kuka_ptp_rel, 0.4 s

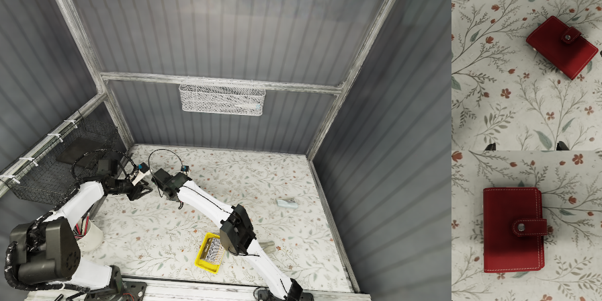R joints 57 143 142 -71 27 53, 359 112 110, 52 -2 -86, -1 -100 2, 91. L joints 12 86 61 -36 36 48, 361 284 140, 49 -50 -72, -71 -71 1, 40. Camera -78 -69 843, 70 1 -71, 5 -100 3

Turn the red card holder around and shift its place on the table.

R: PTP_REL {A1 -0.71, A2 5.40, A3 5.92, A4 -1.55, A5 -2.36, A6 -0.69}
R: GRIP(90.2)
L: GRIP(40.4)
